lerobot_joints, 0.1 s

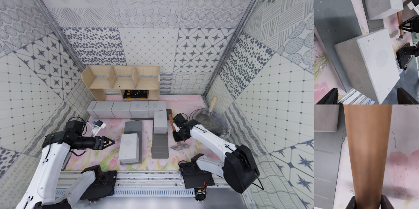R joints 21 67 40 -54 -2 15, 185 -220 73, 11 10 -99, 14 -99 -8, 25. L joints 9 54 52 -82 46 23, 153 209 207, 17 -72 -67, -33 -69 65, 70. Camera -75 -44 804, 63 -6 -78, -10 -100 0
{"right_j1.pos": 21.2, "right_j2.pos": 67.0, "right_j3.pos": 40.0, "right_j4.pos": -53.8, "right_j5.pos": -1.7, "right_j6.pos": 15.3, "right_grip.pos": 29, "left_j1.pos": 9.0, "left_j2.pos": 54.2, "left_j3.pos": 52.2, "left_j4.pos": -82.3, "left_j5.pos": 46.4, "left_j6.pos": 23.0, "left_grip.pos": 79}

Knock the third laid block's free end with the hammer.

{"right_j1.pos": 21.0, "right_j2.pos": 68.9, "right_j3.pos": 36.9, "right_j4.pos": -56.2, "right_j5.pos": 0.4, "right_j6.pos": 14.1, "right_grip.pos": 0, "left_j1.pos": 9.0, "left_j2.pos": 54.2, "left_j3.pos": 52.2, "left_j4.pos": -82.3, "left_j5.pos": 46.4, "left_j6.pos": 23.0, "left_grip.pos": 79}
